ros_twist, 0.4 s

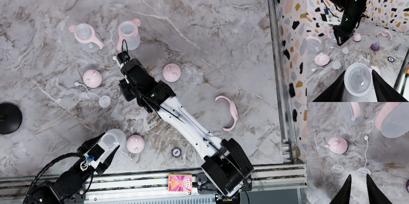R 383 26 94, 33 44 -84, 48 -84 -25, 33. L 181 87 155, 64 -64 -42, -71 -71 -1, 55. Camera 221 -45 943, 10 -2 -99, -6 -100 1

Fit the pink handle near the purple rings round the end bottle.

right_twist: {linear: {x: -0.028, y: -0.128, z: -0.002}, angular: {x: 0.01, y: 0.29, z: -0.67}}
right_gripper: {position: 0.032}
left_twist: {linear: {x: 0.000, y: 0.001, z: -0.003}, angular: {x: -0.01, y: 0.00, z: 0.01}}
left_gripper: {position: 0.043}
